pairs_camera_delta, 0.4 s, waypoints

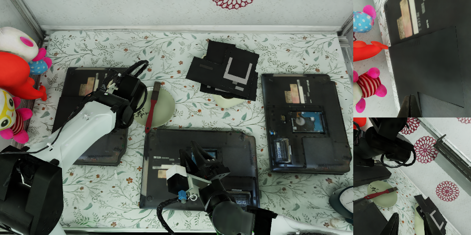R 30 77 616, -43 -81 40, 68 -58 -45, 30. L -245 -11 786, -62 -5 78, 69 45 57, 0. Camera 821, 0 -39 -92

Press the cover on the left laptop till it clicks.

R: position x=+0 y=+0 z=+0 grip=-1 | L: position x=-42 y=+7 z=+11 rotation rx=-16.3 ry=+28.6 rz=-11.7
